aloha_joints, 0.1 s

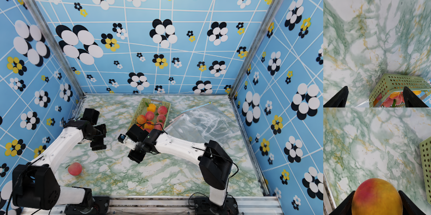R joints 59 105 82 -41 -6 -8, 213 89 131, 13 44 -89, 93 -36 -4, 61. L joints -6 79 59 -53 5 -105, 289 261 130, 27 -12 -95, 95 17 25, 82. Camera -118 -50 904, 63 1 -77, 1 -100 0
[-0.100, 1.378, 1.036, -0.926, 0.094, -1.841, 0.89, 1.027, 1.830, 1.437, -0.709, -0.113, -0.137, 0.66]

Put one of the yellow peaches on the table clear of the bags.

[-0.301, 1.671, 1.336, -1.009, -0.089, -1.821, 0.89, 1.176, 1.800, 1.236, -0.436, -0.011, -0.033, 0.61]
